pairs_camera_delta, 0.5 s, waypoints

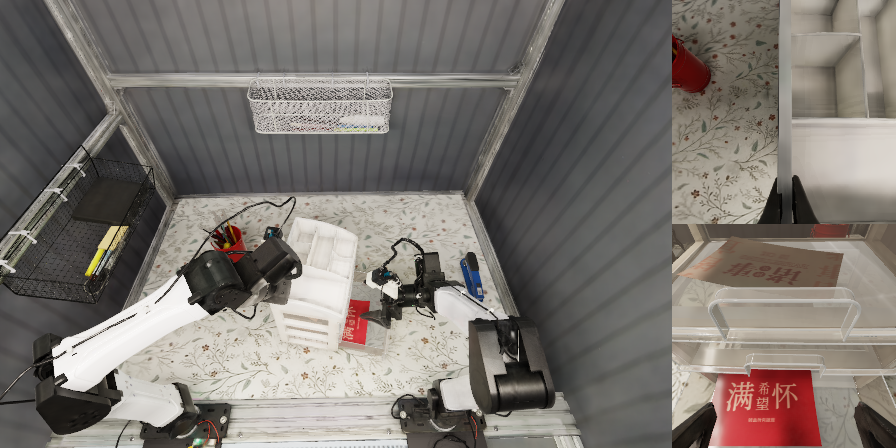R 83 200 841, -88 17 44, 18 -75 64, 96. L -136 129 706, 10 10 99, 98 15 -11, 9. Camera 886, -1 -63 -77

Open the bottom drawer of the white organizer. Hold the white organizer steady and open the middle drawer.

R: position x=-44 y=-1 z=+16 rotation rx=-0.9 ry=+0.9 rz=+1.0 grip=-3 | L: position x=+3 y=+0 z=+0 rotation rx=+0.3 ry=+0.4 rz=-0.4 grip=-6
